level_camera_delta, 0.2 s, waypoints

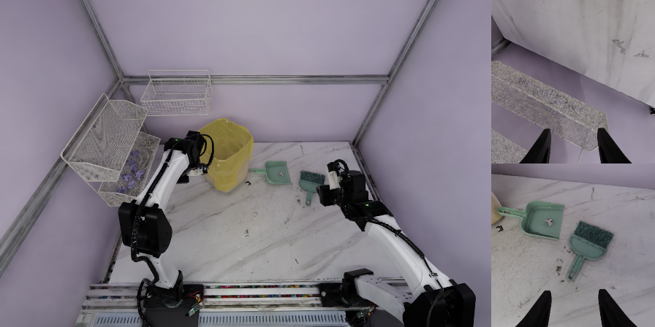R 303 715 456, -14 66 74, 98 0 19, 46. L -283 683 493, -59 77 22, 17 39 -91, 42. Camera 904, 0 78 63, 100 0 0

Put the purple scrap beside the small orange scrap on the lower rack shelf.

done
